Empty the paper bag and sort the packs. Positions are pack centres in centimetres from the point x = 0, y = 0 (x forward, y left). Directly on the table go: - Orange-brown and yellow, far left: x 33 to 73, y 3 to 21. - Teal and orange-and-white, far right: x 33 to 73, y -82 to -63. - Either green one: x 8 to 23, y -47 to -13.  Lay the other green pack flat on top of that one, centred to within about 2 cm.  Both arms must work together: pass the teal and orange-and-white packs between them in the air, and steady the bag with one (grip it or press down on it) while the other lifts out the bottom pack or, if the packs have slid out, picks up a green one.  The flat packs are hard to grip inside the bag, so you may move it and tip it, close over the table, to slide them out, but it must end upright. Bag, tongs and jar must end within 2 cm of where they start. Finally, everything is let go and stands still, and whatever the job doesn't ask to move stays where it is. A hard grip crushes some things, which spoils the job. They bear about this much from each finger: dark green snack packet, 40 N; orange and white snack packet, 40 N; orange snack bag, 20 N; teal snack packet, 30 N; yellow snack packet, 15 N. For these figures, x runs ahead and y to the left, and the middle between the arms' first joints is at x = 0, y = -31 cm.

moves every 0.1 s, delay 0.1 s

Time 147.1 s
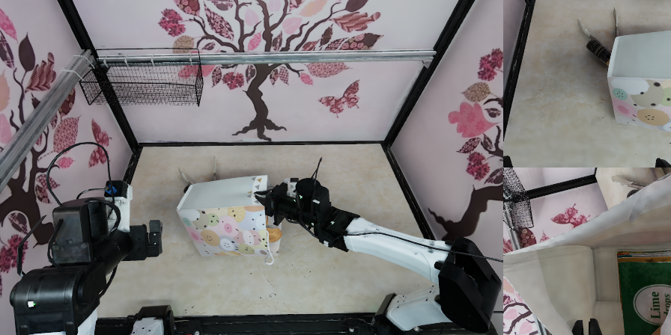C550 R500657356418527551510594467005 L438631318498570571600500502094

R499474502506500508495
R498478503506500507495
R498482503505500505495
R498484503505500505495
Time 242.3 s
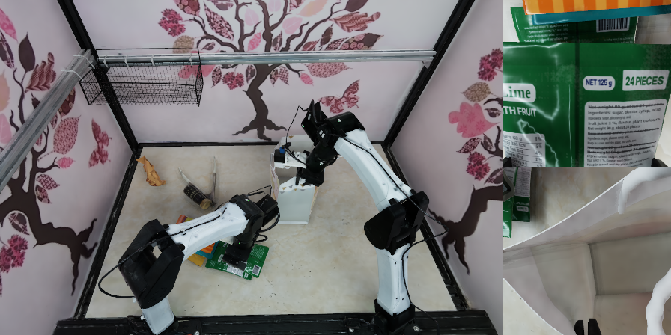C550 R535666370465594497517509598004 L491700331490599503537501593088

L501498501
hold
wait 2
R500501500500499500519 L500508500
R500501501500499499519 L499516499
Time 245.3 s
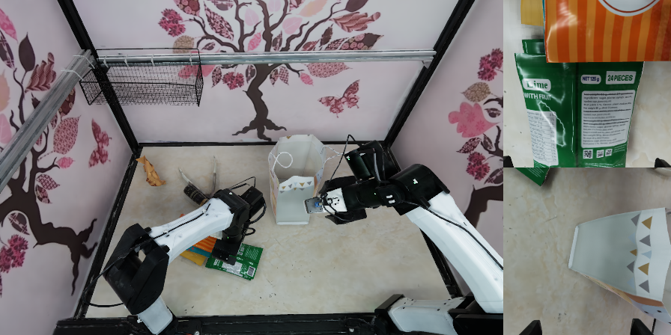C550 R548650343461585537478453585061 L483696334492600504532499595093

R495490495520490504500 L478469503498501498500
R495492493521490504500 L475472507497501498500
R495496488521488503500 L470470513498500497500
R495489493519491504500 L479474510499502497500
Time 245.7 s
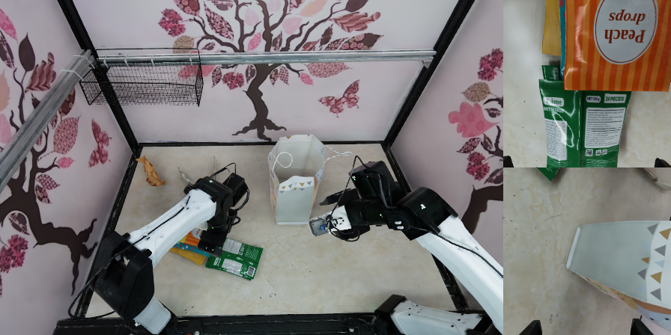C550 R549655337459581541468445577061 L474687337494600502529500596093

R494490495520491505500 L478477510499503497500
R494496495520491505500 L475480512499503497500
R494502491520490505500 L470480518499502497500
R494494495518491505500 L476483515500503498500
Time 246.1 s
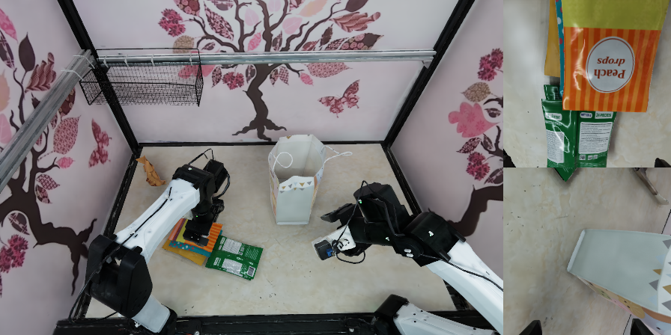C550 R550660331456578545460438568061 L465682342497600501527500596093

R492491499518492506500 L481488513499504498500
R491490502517493507500 L485495510498504499500
R491494501516494506500 L485497511498503499500
R491491502515495506500 L487497511498503499500
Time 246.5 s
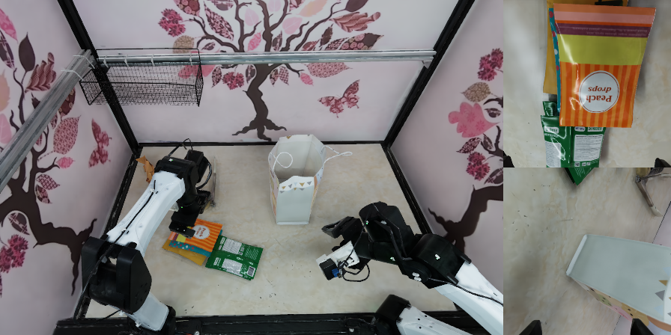C550 R551665326452573548455432558061 L457679346499600502527499596093

R490486503514496507500 L490496510499503499500
R491484505513497508500 L493496509
R491483505512497508500 L494496508
R491483505511497507500 L495496508
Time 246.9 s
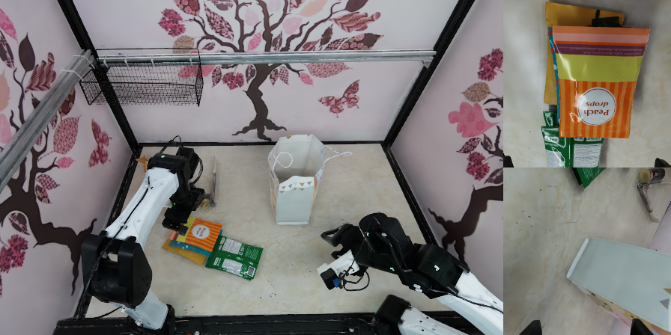C550 R551669325450571550452430552061 L452679348499600501529500596093

R491483504511497507500 L495496509
R491484504511497507500 L495496508
R492483504510498507500 L497497507
R492481506510498508500 L499497505
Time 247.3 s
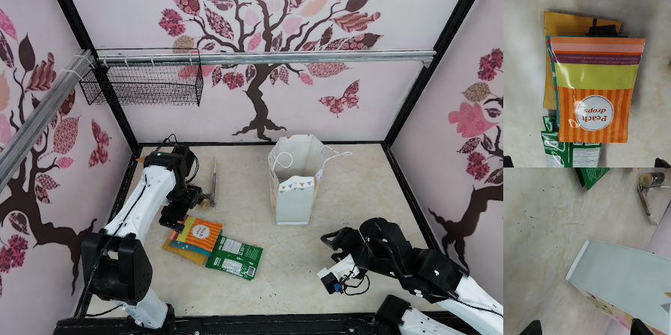C550 R551671324449570550450429549061 L450679350499600501529500596093

R491478507509499508500 L501497504
R491478507509499508500 L501497504
R491478507508499508500 L501497504
R491478507508499508500 L501496504
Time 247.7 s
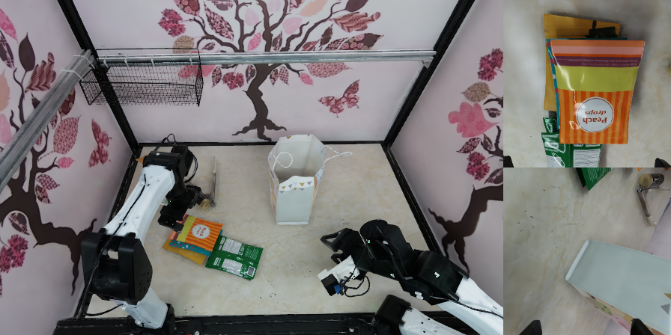C550 R551671323449569551450428548061 L450679350499600500530500595093

R492480506507499507500 L501497504
R494484505505500506500 L501498502
R496488503504500504500
R497491501502500503500
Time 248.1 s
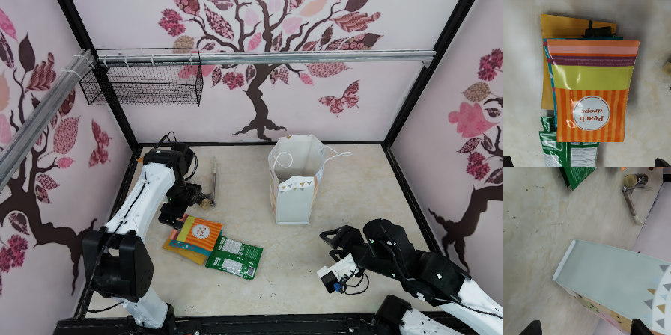C550 R549667325445564554454423544061 L450678351500600501530500595093

R498494500
R500496501
R500497500
R500498500
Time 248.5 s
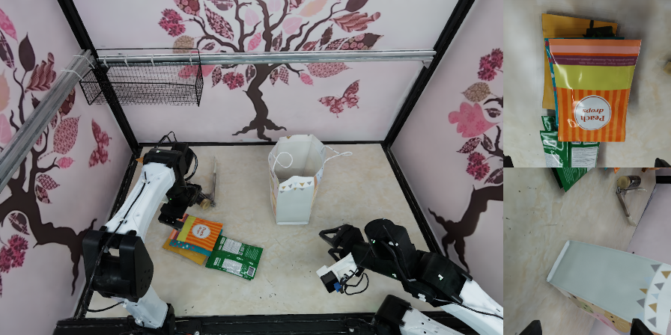C550 R548666325444562555455422542061 L450678351500600500530500595093

hold
hold
hold
L505514502
L509528505
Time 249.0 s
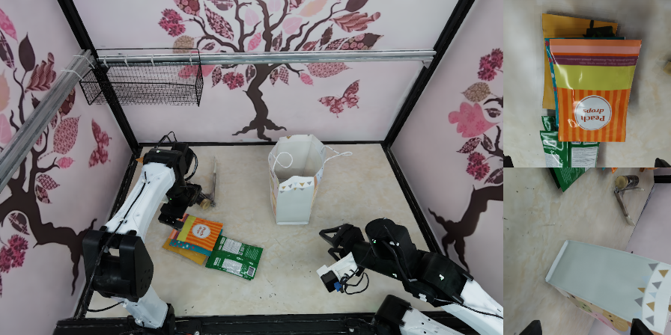C550 R548665325444562555455421542061 L450678351500600500530500595093

L512539506
L510535505
L508530506
L506525506
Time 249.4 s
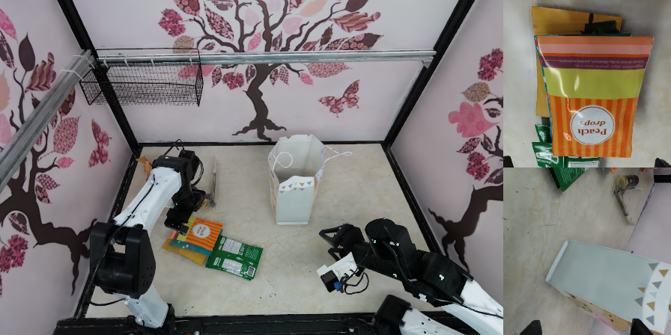C550 R548665325444562555456421543061 L452687352499600498531502595093

L505525504
L505523503
L504520502
L504518501
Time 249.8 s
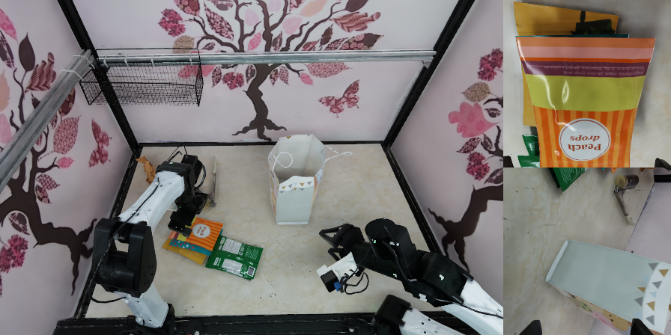C550 R548665325444562555456421543061 L453693353499600500530500595093

L503517500
L503516499
L503517499
L503516498
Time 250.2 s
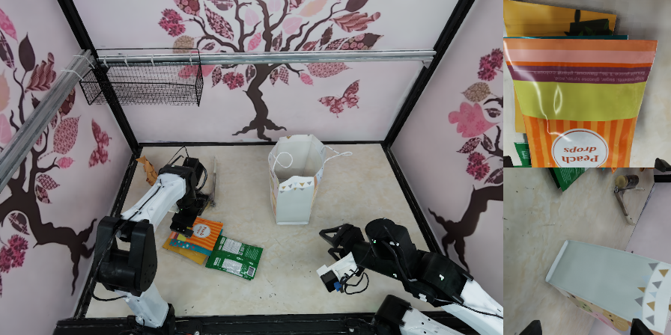C550 R548665325444562555456421543061 L453695354500600501530500595093

L503513498
L502510497
L502508497
L502507496
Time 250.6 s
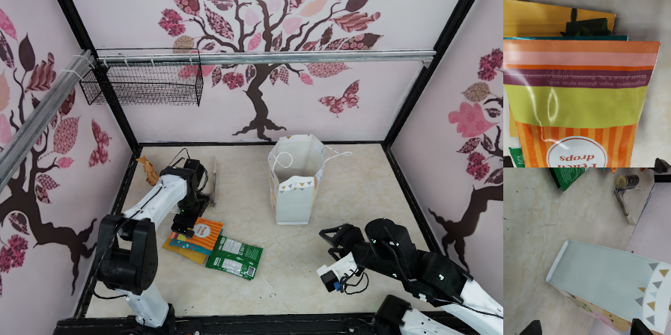C550 R548665325444562555455421543061 L453698354500600501530499595093

L502507495
L502507495
L501506496
L501503499
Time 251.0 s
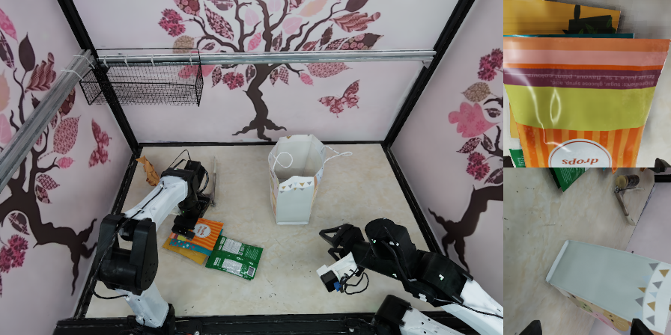C550 R548666325444562555455421543061 L454699353499600500530500595093

hold
hold
hold
hold
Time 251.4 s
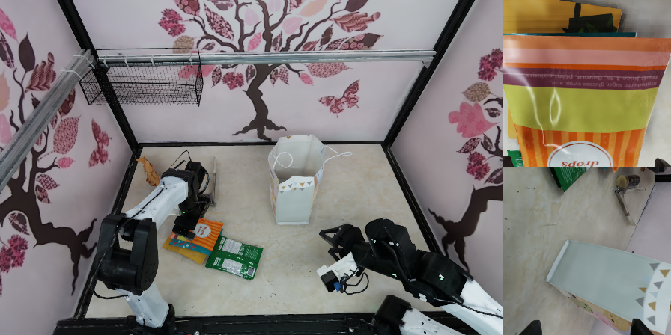C550 R548666325444562555455421543061 L454699353500600501529500596093

hold
L501507500
L502514501499501499500
L502517501
L501516502
L501512503
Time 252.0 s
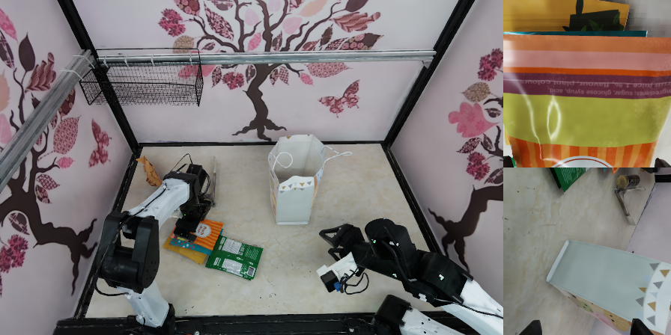C550 R548666325444562555455421543061 L454703353500600499530501596093

L500512502
L500511501
L500510500
L500509500499501500495
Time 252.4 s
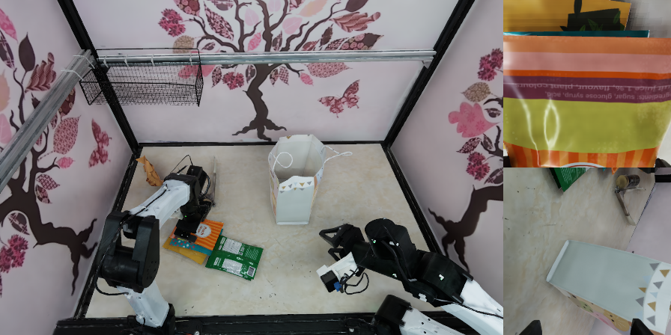C550 R548666325444562555455421543061 L454704353500600500530500596093

L500508500499501500495
L499508500499501500490
L499507500499501501490
L499507499499501501490
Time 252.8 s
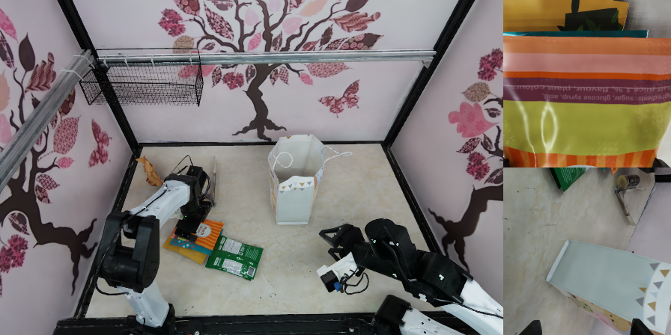C550 R548666325444562555455421543061 L455705353500600500530500596090

L499507499499500501495
L499507499499500501495
L499506499499501501495
L499506499499501501505
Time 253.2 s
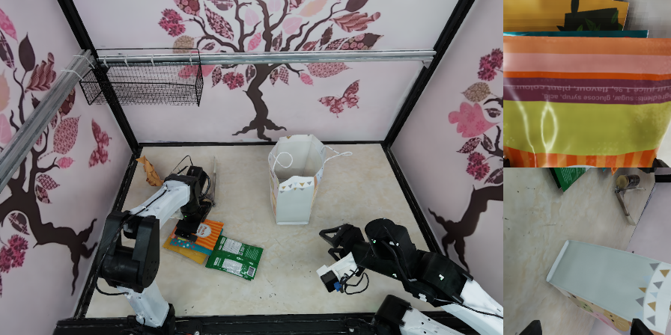C550 R548666325444562555455421543061 L455705353501600501530499595090

L499506499
L499506499
L499494498
L499482498
L499470499
L499460500
L508454494498503498500
L517453486497505495500
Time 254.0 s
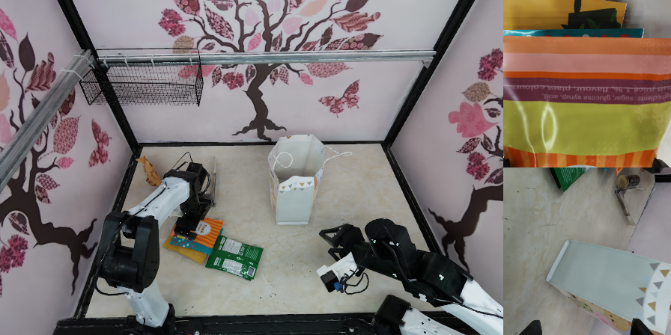C550 R548666325444562555455421543061 L455700354500600499530501595090

L521457480496506493500
R486502500503498500500 L528460476496507491500
R471504500505496501500 L533461475498508489500
R466504502506497503500 L532463479500508489500
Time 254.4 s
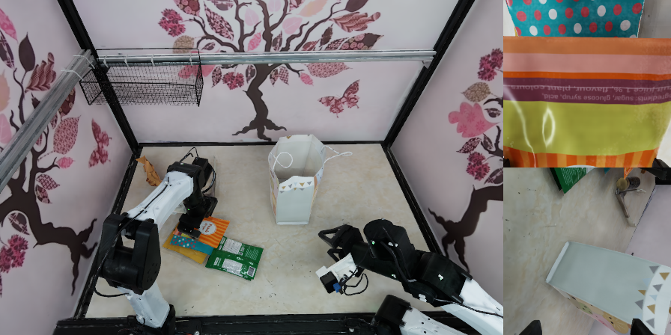C550 R546666324443562554453422541061 L462693349505600493536505593090

R464505502506500505500 L535466479500508487500
R464505500507501507500 L537469480500508485500
R466502498507501508500 L535472481500508486500
R467501496507502510500 L537473478499508485500
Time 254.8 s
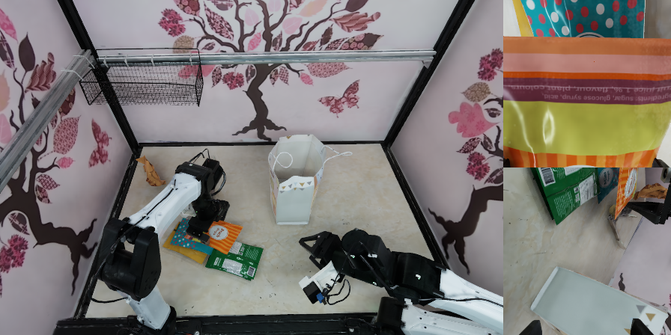C550 R534668320438559551450420533061 L472690343514598488544504589090

R469499494506503511500 L535475477499508486500
R471499491505502511500 L533476476498508486500
R481498497504504509500 L523478482499505489500
R486498498503504509500 L518481483498503490500
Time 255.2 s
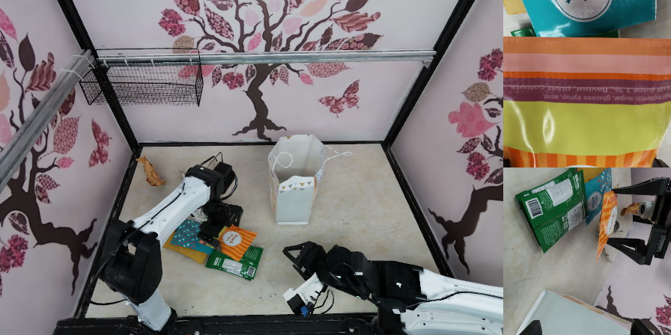C550 R523670316433554551453416527061 L483688337523596483553502585090

R489498497503504509500 L515484483498503492500
R489500494502503508500 L514485482498503492500
R491502495501503507500 L514485482498503493500
R493502498501503506500 L512485485499502493500
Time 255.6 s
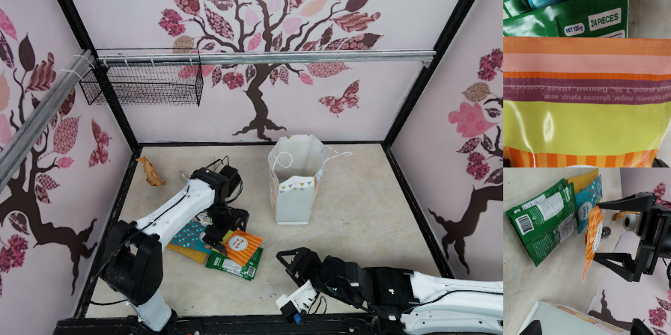C550 R519670313430549551457413525061 L487688333527594479556503583090

R494502499501503506500 L510484488500501493500
R495503498501503505500 L509485489500501493500
R495503497501502505500 L509484490500501493500
R495503498501502505500 L510484490500501493500
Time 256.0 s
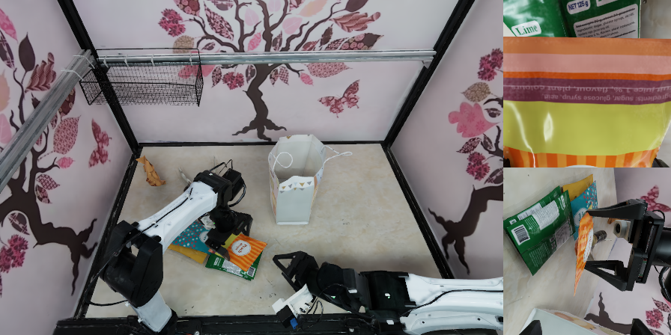C550 R517670311428547552460412524061 L490688330528593476559503581090

R497503500501503504500 L509484491500501494500
R499502502500503503500 L506484493501500494500
R500502503500503503500 L504484495501499495500
R501502503500503503500 L503485496501499495500
